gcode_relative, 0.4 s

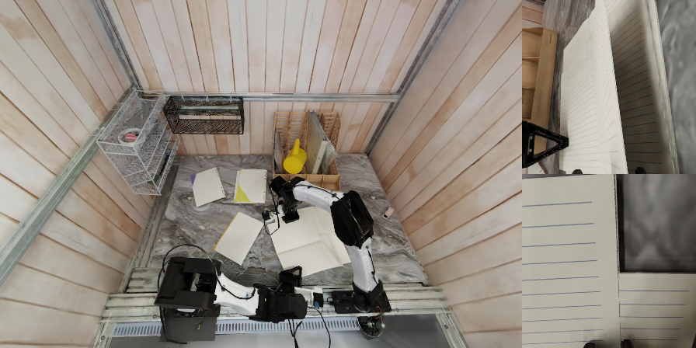R 324 -64 20, -4 1 -100, 98 21 -4, 17. L 86 -81 73, 69 -58 -44, -56 -4 -83, 30. Camera -113 68 884, 63 -2 -77, -2 -100 1

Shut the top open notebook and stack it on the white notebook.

T1 G91 G1 X-12.8 Y-7.8 Z45.4 A0.1 B1.1 C-9.2 S16.1
T2 G91 G1 X9.4 Y18.3 Z-32.8 A4.2 B-0.1 C1.3 S0.0
